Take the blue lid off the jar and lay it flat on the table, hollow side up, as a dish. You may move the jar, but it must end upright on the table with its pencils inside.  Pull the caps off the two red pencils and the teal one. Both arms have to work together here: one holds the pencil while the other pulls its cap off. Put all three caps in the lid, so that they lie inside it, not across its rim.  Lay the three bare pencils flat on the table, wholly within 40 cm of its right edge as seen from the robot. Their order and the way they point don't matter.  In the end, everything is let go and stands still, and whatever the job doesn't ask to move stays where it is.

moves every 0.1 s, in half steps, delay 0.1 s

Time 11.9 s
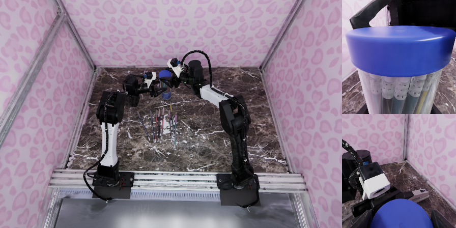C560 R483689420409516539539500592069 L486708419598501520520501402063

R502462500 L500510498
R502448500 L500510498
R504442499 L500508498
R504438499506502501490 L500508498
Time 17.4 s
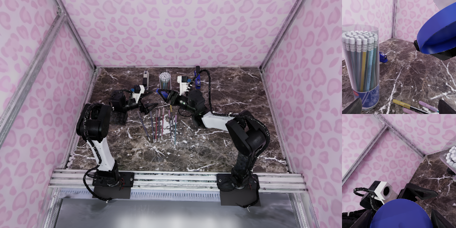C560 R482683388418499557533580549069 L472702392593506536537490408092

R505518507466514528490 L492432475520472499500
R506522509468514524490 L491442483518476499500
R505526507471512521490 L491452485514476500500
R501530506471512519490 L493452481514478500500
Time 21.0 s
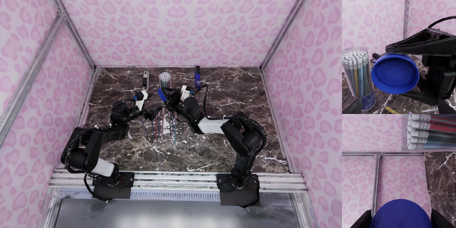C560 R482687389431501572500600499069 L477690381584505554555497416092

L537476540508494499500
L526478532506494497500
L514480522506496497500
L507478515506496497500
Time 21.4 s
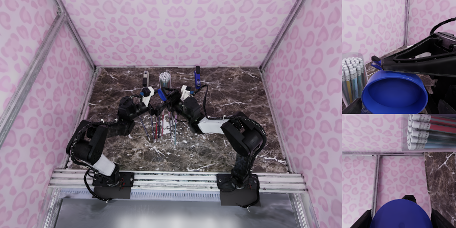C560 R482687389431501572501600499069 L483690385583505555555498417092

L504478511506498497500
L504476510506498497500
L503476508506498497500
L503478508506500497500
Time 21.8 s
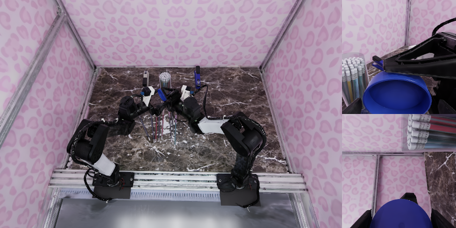C560 R482687389431501572501600499069 L483690386583505556556498417092

L503480508506500497460
L503486504504500497460
L502494502502500500460
L502494500502500500460
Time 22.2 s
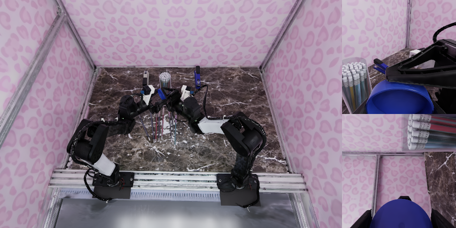C560 R482687389431501572501600499069 L484688387582503556557499417069

L502494500502500500460
L502494500502500500460
R500500500500500500524 L502494500
R500500500500500500524 L502494500
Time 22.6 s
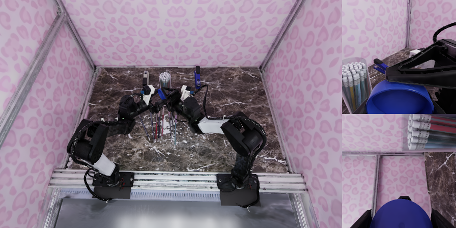C560 R482687389431501572501600499069 L484688387582503556557499418069

R500500500500500500522 L502496500
hold
L496506499
L496506499
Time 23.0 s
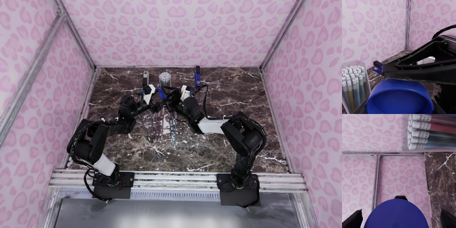C560 R482687389431501572501600499091 L485687387583502556556500417069

L496506499
L496506499
L496506499
L484506489
L472506480
R509500490 L454504467496500501490
R517500483 L441498461496500503490
R521508470499498492500 L439508462487496506490
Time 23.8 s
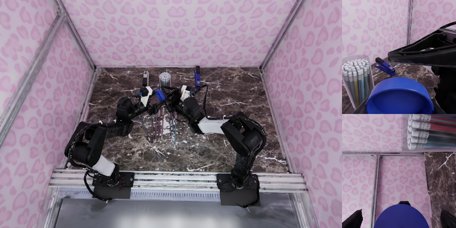C560 R482688389431502572501600499091 L480688385581503558558499419069

R524502459500498488500 L445526465474494513490
R511500456502496475500 L451548472461490519490
R496512454500494464500 L451566476449486525490
R486534456496494454500 L450580480442482528490
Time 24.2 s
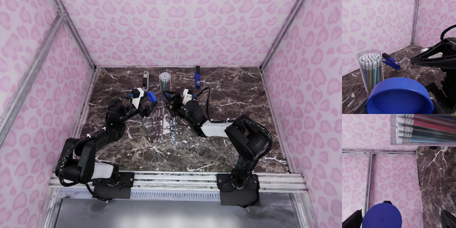C560 R484691383430509571510600497091 L470686380578510562563497422069

R487550460493496446500 L446582483440480528490
R490550465494496442500 L443574485442478528490
R491540469497496444500 L440570484444476528490
R493534469499496443500 L440568480444476528490
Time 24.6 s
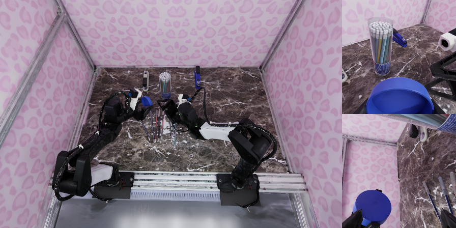C560 R480700376431530566535593494091 L463695378568535564571487431069

R492538467499498443500 L439566478444476528490
R494540466496498442460 L437562476444476528490
R497544468496498440460 L437560474446476527490
R501550469496500438460 L436562472444476528490
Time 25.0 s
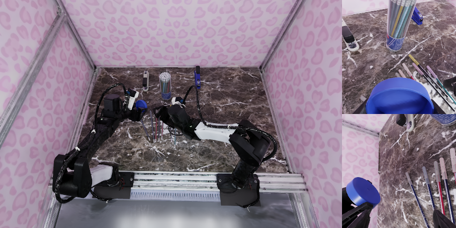C560 R476705369438548562558581496063 L455701377555557561581482444069

R503560469493500436472 L436566468442476528490
R506564466493500434481 L435566466442476528490
R509558468493500434494 L437562466444476528490
R511554468493500434500 L437558464444476528490
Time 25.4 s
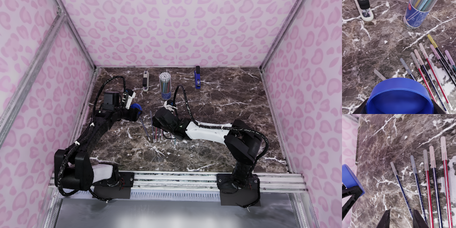C560 R471712363451565558578562497025 L446708375539577551589482459069

R510550466495500434500 L435556464444476526490
R514552465495500432500 L435552464444474526490
R518552464495500432500 L435550462444472526490
R523552468495500434500 L436550458444472526490
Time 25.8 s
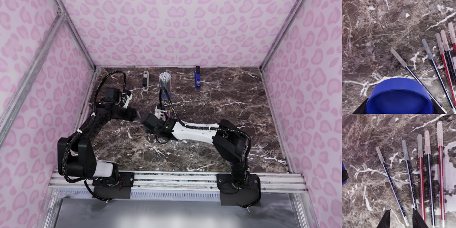C560 R467719357468578554592538499024 L438716374523591535595486472069

R525552469496500438500 L436548456444472526490
R531550479498502450500 L438546456445472525490
R534546486500502462500 L444542457451474522490
R536534496502504473500 L457532461460478517490
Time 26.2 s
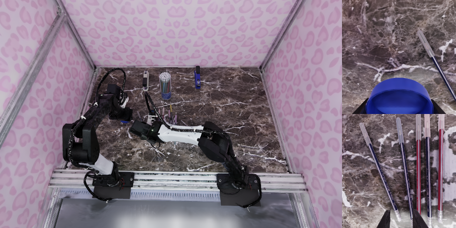C560 R466727352486585551599515501024 L430722372509598516599494485069

R529518503503506483500 L467528463468482514490
R521508505504506489500 L477526469475486508490
R517504505505506491500 L483524472479490506490
R517506505505504491500 L483524474481490505490
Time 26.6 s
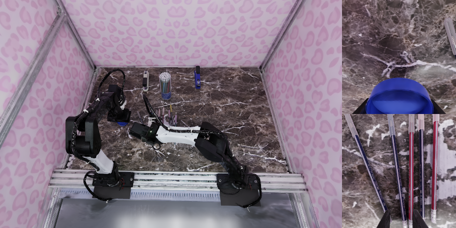C560 R468730351491586550600509501024 L426727370502600506600498491069

R517506505503504491500 L486522476483490505490
R517506505503504491500 L488524476484492503490
R517506505503504491500 L490524477486492502490
R517506505503504491500 L492526477486494502490
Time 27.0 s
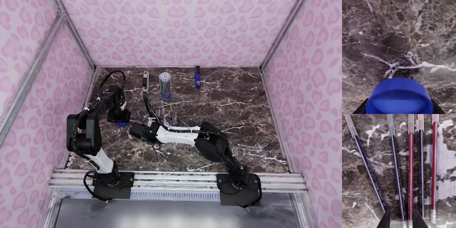C560 R468730351492586551600509501024 L425729370501600504600500492069

R515506504503504493500 L494524475486494502490
R511502504503504495500 L493520473484494501490
R507500503 L495516472486494500490
L495514472486494500490
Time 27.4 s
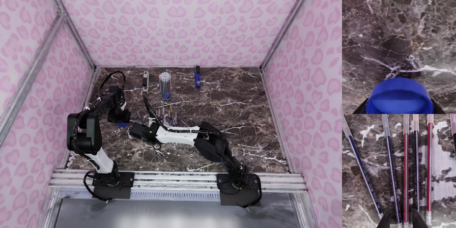C560 R469731352495585552600506500024 L425730370500600504600500493069

L495514472486494500490
L495514470486494500490
L495512472486494500490
L496508476488496500490
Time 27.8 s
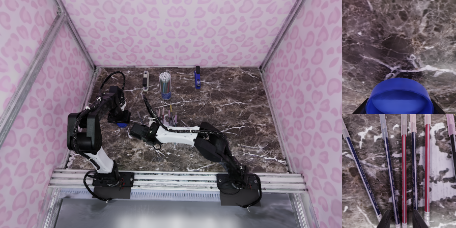C560 R470731352496585552600505500024 L424731369500600502600500494069

L497504484492498501490
L499500492
hold
hold
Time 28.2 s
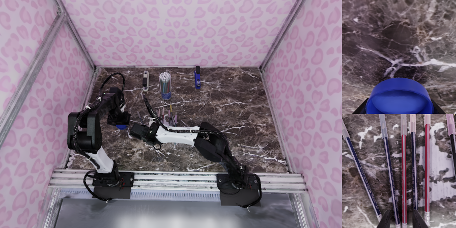C560 R470731352496585552600505499024 L424732367500600497600500496069

hold
hold
hold
R499504506498500498487 L500504502
R500506514498500498487 L500508502
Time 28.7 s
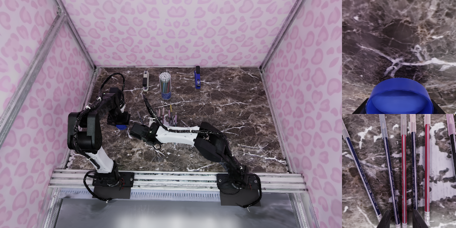C560 R470731352496585552600505499021 L424732367500600497600500496069

R503512530497500496493 L500520502
R503512542 L501530504
R504508546498498498500 L501534506
R501506540 L501530508
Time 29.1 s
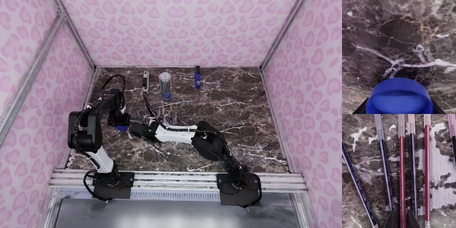C560 R471734355499586552600503498012 L424735366500600496600500496069

R494498523 L502518512
R488494510498494502500 L502508512
R487492504498494502500 L502506512506500499518
R486494502 L502506512506500499518
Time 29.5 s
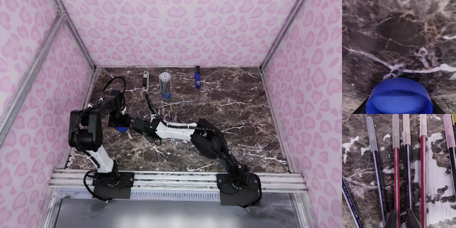C560 R472735359500586552600501498012 L424737365500600495600500496069

R490496502 L502506510504500499517
R492496501 L501506506
R494496501 L501504504
R496498501
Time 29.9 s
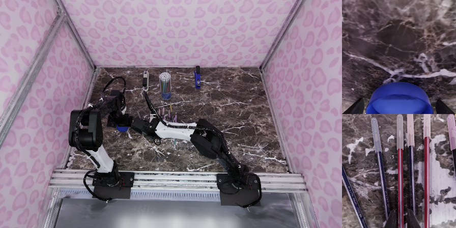C560 R471734359499586552600502499012 L424737366500600497600500496086

hold
hold
R500502502 L502494502
R502504502 L502488502
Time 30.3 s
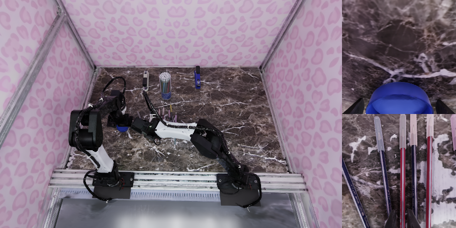C560 R471734359498586551600502500012 L424737366500600497600500496086

R504514499500502498500 L500470502
R504524499497500494500 L500454502
R506530497497500494500 L501448506
R506532497497500492500 L501448506
R506520499 L501460504
R504514499 L502468502
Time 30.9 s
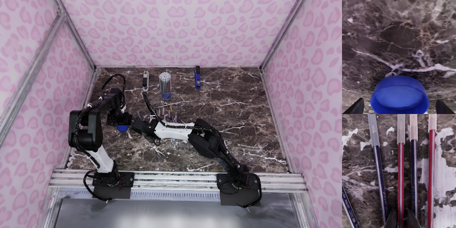C560 R471738359500587550600499500012 L424734367500600496600500496086

R506514499 L501472504
R506514499 L501474506506500499500
R506514497 L501474508506500499500
R506514499 L502474510508500499500
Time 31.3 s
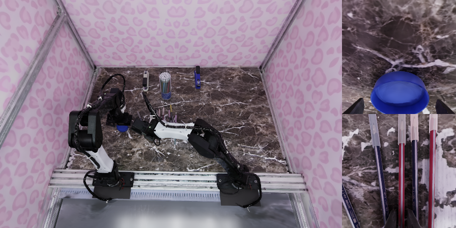C560 R471738359500587550600499500012 L424733366500600495600500496086

R506514497 L502476510506500499500
R506514497 L501484506
R506512499499502496489 L502494502
R508512497499502496489 L502502498
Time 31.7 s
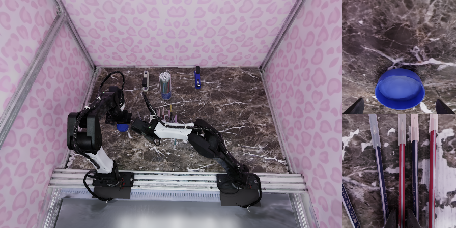C560 R471738359500587550600500500009 L424730367500600498600500496086

R510512496497502496495
R510512496
R510512496497500496495
R510512496
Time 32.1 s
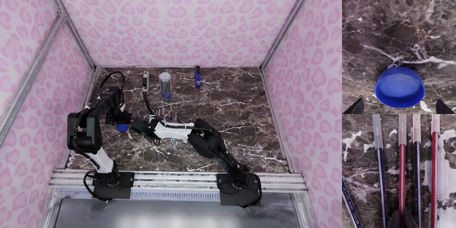C560 R470738360500586550600500500005 L424730367500600497600500496086

R510512496
R510510496 L504500499502500498500
R508510497 L508498501
R508506497 L527492502502496486460
R508500497500500498496 L545484503504492477460
R504490497500500502495 L568472505506488464460
R502478500501500504496 L586462506507486456477
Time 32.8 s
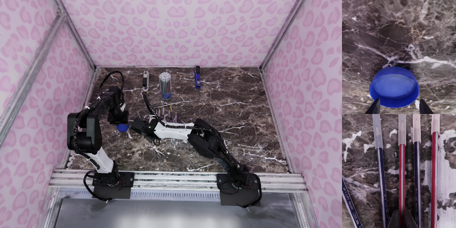C560 R470738360500586550600500500005 L426729367505600498600495499042

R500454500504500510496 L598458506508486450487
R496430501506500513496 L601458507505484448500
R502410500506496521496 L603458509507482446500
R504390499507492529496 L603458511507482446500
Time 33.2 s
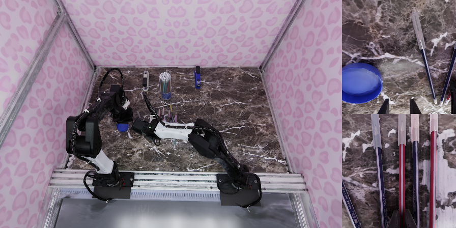C560 R471738359500586550600500500005 L438724367525597502597475506025

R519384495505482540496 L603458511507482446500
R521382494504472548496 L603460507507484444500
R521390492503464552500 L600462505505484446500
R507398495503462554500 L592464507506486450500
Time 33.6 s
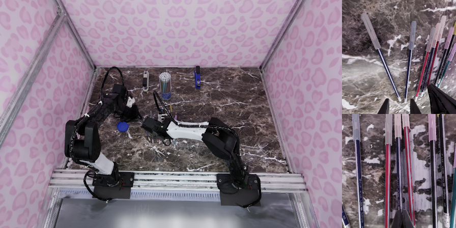C560 R482733356491589546600507505000 L452719369546588509587453513025

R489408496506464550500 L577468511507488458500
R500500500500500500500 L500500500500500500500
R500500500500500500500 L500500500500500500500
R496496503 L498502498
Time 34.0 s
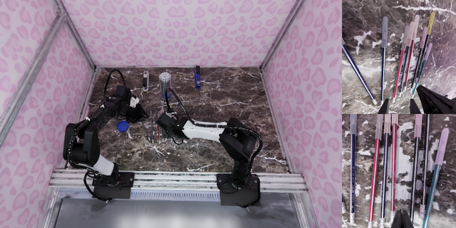C560 R489732354481590540598515513000 L460716368557581512580442518025

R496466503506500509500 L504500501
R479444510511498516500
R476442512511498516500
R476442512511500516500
